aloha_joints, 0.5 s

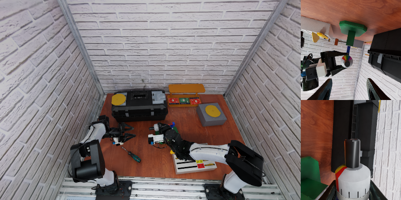R joints 58 97 47 28 27 -76, 317 46 155, 83 45 -34, 34 10 94, 45. L joints 15 88 53 -56 67 -99, 276 217 158, 23 -89 -39, 93 32 -18, 54. Camera -91 82 894, 65 3 -76, 3 -100 -2
[0.268, 1.539, 0.923, -0.978, 1.178, -1.732, 0.61, 1.010, 1.692, 0.826, 0.488, 0.474, -1.330, 0.51]

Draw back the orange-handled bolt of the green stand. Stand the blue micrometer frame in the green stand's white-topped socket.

[0.268, 1.539, 0.923, -0.978, 1.178, -1.732, 0.62, 0.999, 1.728, 0.791, 0.513, 0.448, -1.303, 0.00]
